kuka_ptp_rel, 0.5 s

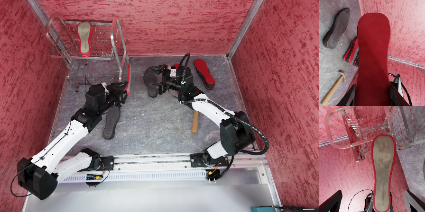R joints 28 86 57 20 -33 99, 362 -9 280, 48 86 -15, -28 -1 -96, 95. L joints -29 58 44 -4 8 -97, 308 114 269, 77 -56 -31, 35 -4 94, 48. Camera -148 -24 955, 46 -2 -89, -4 -100 1

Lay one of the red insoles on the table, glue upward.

R: GRIP(95.0)
L: PTP_REL {A1 0.03, A2 0.20, A3 0.10, A4 0.12, A5 0.01, A6 -0.01}
L: GRIP(32.9)
